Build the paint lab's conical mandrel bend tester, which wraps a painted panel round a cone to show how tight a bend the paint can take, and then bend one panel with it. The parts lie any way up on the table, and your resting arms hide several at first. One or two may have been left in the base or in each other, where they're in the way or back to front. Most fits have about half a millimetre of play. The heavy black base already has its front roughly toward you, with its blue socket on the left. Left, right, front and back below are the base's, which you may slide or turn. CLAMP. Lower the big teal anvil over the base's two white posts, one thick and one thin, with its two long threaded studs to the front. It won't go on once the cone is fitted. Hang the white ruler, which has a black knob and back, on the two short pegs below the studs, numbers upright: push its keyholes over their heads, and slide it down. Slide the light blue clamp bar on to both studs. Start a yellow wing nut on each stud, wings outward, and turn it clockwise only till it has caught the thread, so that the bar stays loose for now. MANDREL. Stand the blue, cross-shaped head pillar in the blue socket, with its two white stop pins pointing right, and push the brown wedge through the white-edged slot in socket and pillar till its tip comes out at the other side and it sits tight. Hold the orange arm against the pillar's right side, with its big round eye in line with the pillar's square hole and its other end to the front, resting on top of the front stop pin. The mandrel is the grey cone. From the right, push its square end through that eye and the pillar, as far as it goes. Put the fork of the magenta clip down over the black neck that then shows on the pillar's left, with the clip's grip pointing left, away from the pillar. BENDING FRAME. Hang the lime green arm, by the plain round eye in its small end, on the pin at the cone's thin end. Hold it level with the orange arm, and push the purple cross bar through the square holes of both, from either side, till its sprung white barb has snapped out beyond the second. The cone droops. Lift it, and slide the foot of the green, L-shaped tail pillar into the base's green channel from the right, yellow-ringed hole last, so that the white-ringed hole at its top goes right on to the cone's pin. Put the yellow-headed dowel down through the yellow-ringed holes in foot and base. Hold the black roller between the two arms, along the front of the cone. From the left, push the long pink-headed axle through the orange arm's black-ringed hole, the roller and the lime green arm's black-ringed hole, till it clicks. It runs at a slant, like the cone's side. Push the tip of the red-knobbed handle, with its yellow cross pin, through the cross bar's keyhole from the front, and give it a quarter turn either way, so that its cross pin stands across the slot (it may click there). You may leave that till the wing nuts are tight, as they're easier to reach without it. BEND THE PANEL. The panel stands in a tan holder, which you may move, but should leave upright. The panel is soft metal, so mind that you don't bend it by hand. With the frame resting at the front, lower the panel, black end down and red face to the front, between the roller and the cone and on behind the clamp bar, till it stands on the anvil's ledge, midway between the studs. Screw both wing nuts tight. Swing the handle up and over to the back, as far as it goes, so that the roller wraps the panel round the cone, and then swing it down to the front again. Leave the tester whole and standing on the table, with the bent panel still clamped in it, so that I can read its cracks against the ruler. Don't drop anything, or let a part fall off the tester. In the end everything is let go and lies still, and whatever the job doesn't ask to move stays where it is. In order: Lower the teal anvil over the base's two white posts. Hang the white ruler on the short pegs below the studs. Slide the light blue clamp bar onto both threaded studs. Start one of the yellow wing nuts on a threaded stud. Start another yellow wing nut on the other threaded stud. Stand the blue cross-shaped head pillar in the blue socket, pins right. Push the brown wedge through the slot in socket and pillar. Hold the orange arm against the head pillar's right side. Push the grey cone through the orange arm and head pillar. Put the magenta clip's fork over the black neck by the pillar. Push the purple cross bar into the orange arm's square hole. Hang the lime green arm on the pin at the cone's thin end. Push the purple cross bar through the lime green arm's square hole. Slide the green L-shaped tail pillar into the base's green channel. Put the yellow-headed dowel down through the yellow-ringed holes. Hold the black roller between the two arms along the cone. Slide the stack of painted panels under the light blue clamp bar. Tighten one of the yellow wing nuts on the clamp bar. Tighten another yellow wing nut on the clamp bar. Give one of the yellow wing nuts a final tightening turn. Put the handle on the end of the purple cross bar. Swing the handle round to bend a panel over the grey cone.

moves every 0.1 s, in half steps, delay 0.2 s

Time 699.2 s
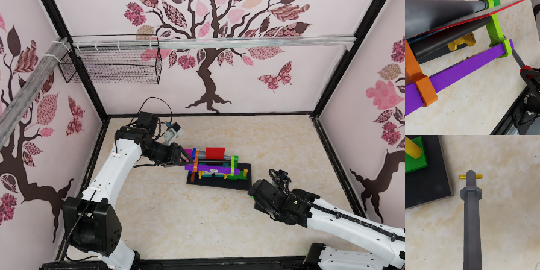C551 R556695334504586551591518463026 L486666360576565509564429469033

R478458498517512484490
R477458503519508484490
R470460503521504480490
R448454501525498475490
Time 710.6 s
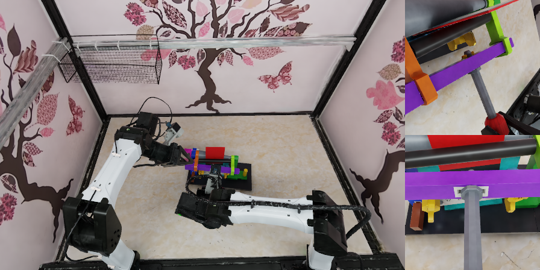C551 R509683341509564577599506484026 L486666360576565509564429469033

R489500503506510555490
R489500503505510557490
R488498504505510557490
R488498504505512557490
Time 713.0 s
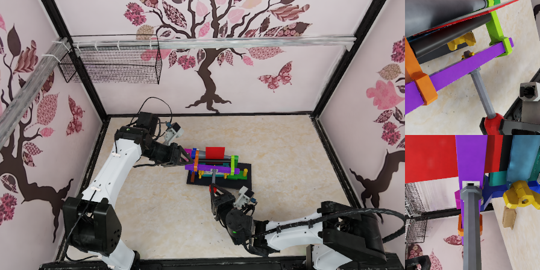C551 R508684341457516589496598481026 L486666360576565509564429469033

R495502492501500505490
R494502494
R494502494
R498502496
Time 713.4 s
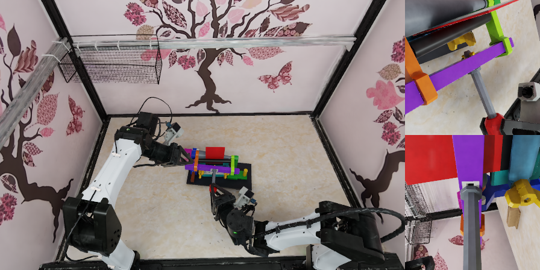C551 R508683341457514589493598481026 L486666360576565509564429469033

R498502496
hold
hold
hold
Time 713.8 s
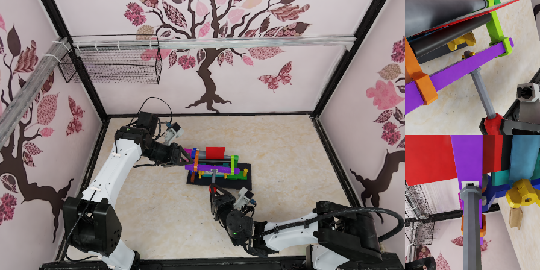C551 R508684341458513590492598482026 L486666360576565509564429469033

hold
R498502499500498500514
R498500499500498500511
R498500499500500500510
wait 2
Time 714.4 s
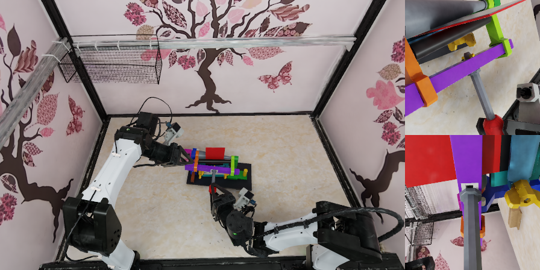C551 R508684341458513590492598482036 L486666360576565509564429469033

hold
R497498498
hold
hold
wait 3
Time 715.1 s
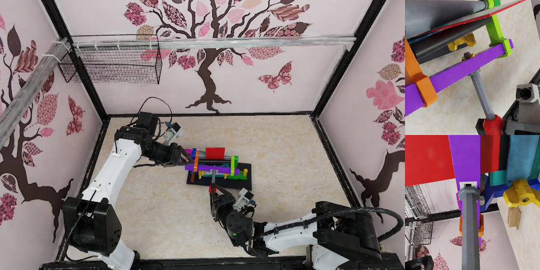C551 R508684341458513590492598482036 L486666360576565509564429469033

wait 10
R517494492500506500500 L472506511506490509500
R534488483502512501500 L444514519513482517500
R539486482500514500500 L437516523514480520500
R536488468501504498519 L426510525515476518500
R527498456500496493519 L422504528514476516500
R520506451499490490510 L423504526512476514500
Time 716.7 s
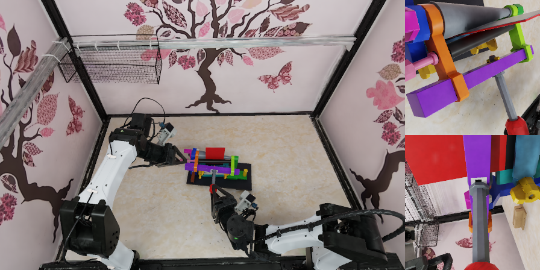C551 R509681338460512591489598483040 L479668362571569516570434473033

R509494463504490486500 L420504524512476514500
R503482476508490479500 L418504523512474514500
R502484485508492479500 L433502518511480513500
R499480483513488471500 L437500518509482512500
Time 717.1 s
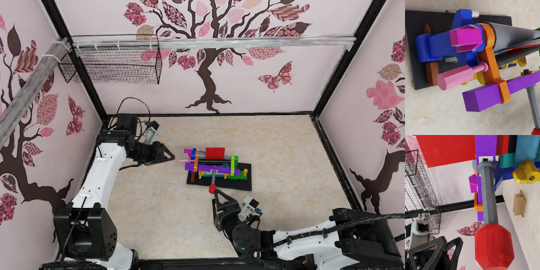C551 R510679331456511589491598483054 L467669366564572528577439481033

R495476481516486465500 L442500518509484512500
R491470476519480458500 L455500512508488510500
R489466472521478454500 L471498508507492507500
R493472470524476449500 L489496503506498506500
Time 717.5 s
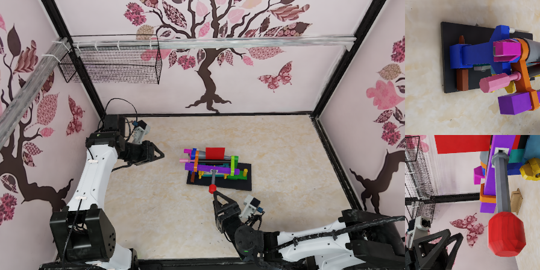C551 R510676328453512587503599488054 L458669368558574535581442488033

R495484469526474446500 L495496501507500504500
R498492473528474442500 L495496501507500504500
R498496476528474442500 L495496501507500504500
R498494485531472446500 L495496501504500505500
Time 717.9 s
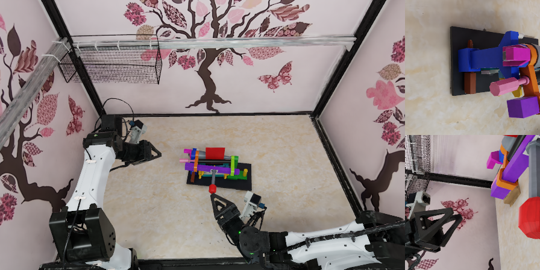C551 R509671324447513584523597500054 L456669369556574537582443489033

R496490491532472452500 L495498501
R494492499533472454500
R496498507534472455500
R496504510537472455500
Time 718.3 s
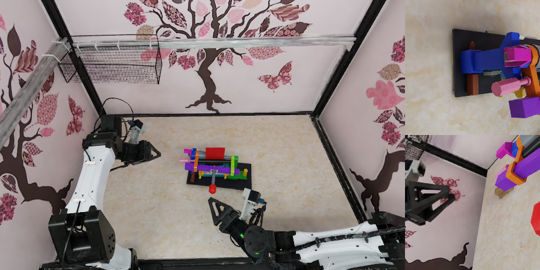C551 R509669322440515579543589516054 L455669369555574538583445488033

R498506508537470455500
R500508504539470456500
R501510503539470458500
R502510501541470459500
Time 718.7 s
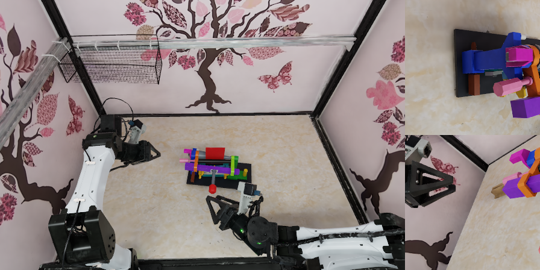C551 R508668325435515574557575535054 L455669369555574539583445488033

R503508499542468462500
R503502499544468466500
R502498497545468469500
R503496495547468470500
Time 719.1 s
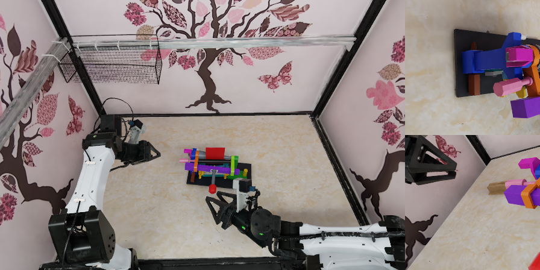C551 R509669327429516569565555553054 L455669369554574539583445488033

R502492492547468473500
R505490491550470476500
R506488490549470478500
R509488489550470479500
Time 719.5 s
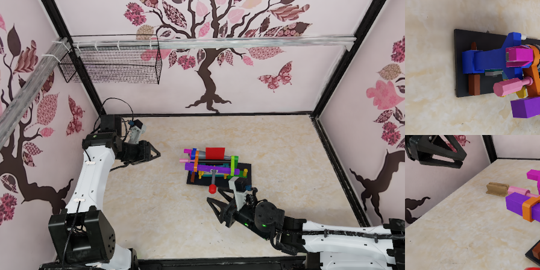C551 R509670329424516563565532570054 L455669369554574539583445488033

R510484487552470480500
R511484486554470481500
R509486485554470484500
R512486484554472484500
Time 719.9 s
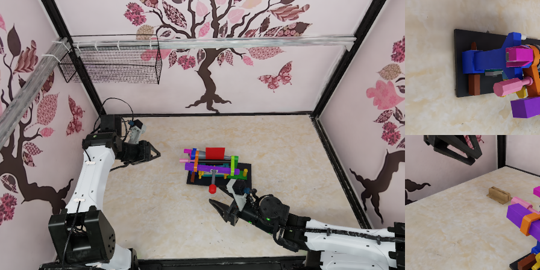C551 R511670330420514558559511580054 L455669369554574539583445488033

R513484482556472485500
R512482480555472487500
R512486480557472488500
R512494480555472487500
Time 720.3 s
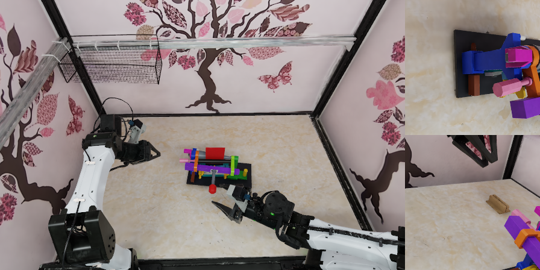C551 R512669330414511550548482586054 L455669369554574539583446488033

R512500480556472485500
R514496481555472487500
R514494481556472489500
R513494482555474491500
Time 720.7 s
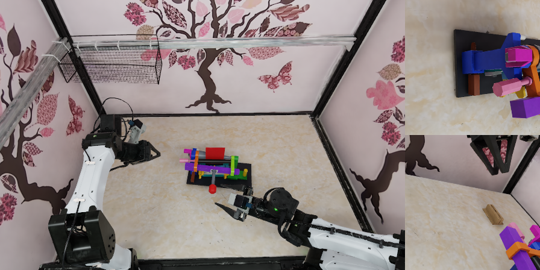C551 R514670330410509543536458583054 L455669369554574539583446488033

R513496482556474492500
R511502490555474494500
R510512499554474493500
R510518506554474493500
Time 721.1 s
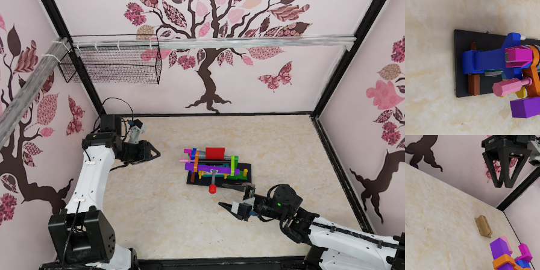C551 R516669330407506536524437574054 L455669369554574539583446488033

R510518506555474494500
R515518507559474496500
R518520504559472499500
R526522504561472500500
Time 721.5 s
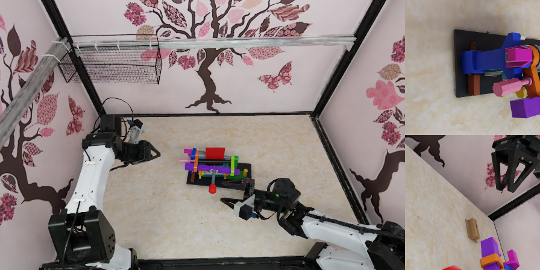C551 R517674335404505529514421559054 L455669369554574539583446488033

R529522502562472498500
R535518493564470499500
R534514486564470502500
R526508481550474502500
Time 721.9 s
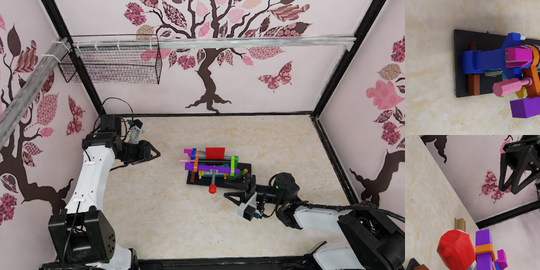C551 R521679340402502521507408539054 L455669369554574539583446488033

R511502486536480503500
R504496493526486504500
R502498501517492503500
R499498502511496502500
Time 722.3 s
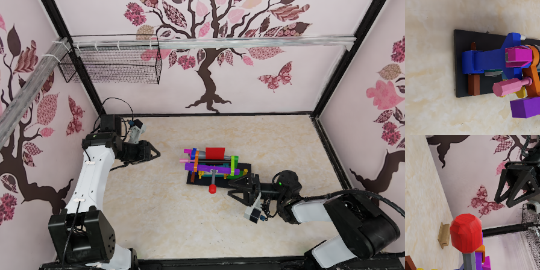C551 R523681341401498512504402519054 L455669369554574539583446488033

R494498494506496501500
R492504490
R489508491498496499500
R487508490
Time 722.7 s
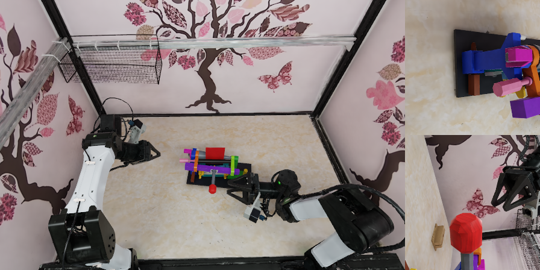C551 R523681342401497511505401514054 L455669369554574539583445488033

R491504492
R495504497
R500504500
hold
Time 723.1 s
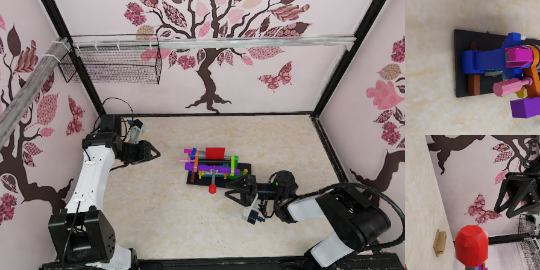C551 R521682340400497509504401515054 L455669369554574539583445488033

hold
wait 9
R486502508499506502500
R469500516499512502500
R457500513497510501500
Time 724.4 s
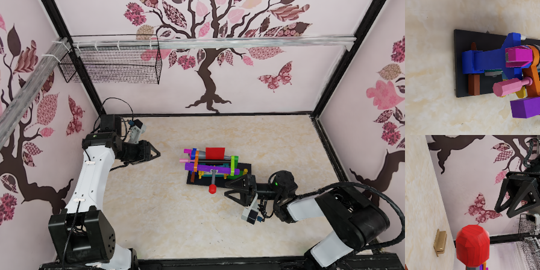C551 R521682340400497509504401515054 L455669369554574539583445488033

R454494510499506502500
R459492510499504502500
R473498509
R479496508497502501500
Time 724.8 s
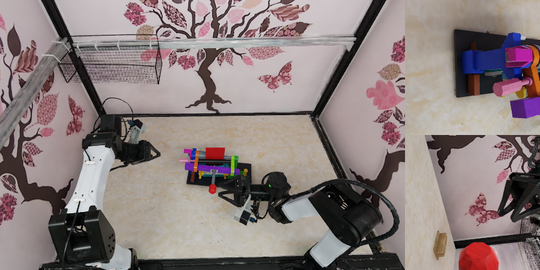C551 R515683340401497510504401515054 L455669369554574539583445488033

R481494505
R477494503497498501500
R477496503
R477498503
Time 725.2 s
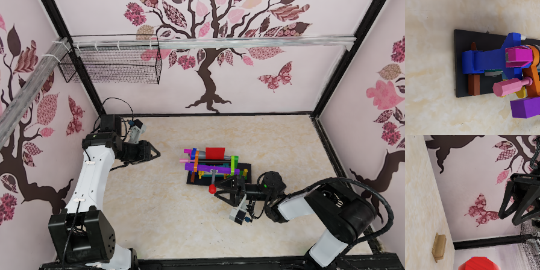C551 R511683341401497510504401514054 L455669369554574539583445488033

R478498501497500501500
R481498500
R488498504
R492494505
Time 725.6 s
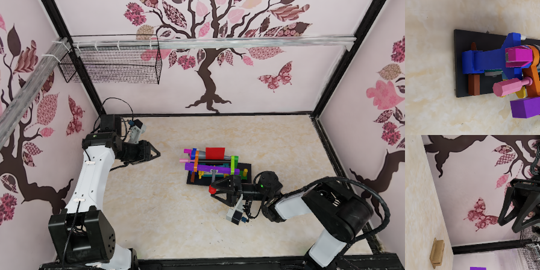C551 R508683340400497509504401514054 L455669369554574539583445488033

R494492506
R495492504
R495494504
R496496502
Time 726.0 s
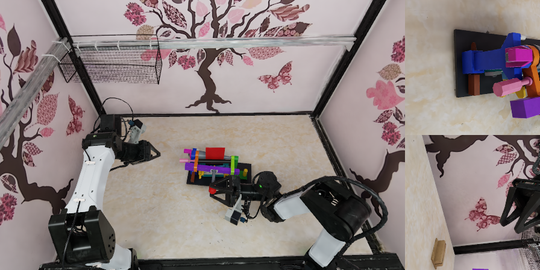C551 R508683341400497509504401514054 L455669369554574539583445488033

hold
hold
R498500499497498501460
R500500500498498499460
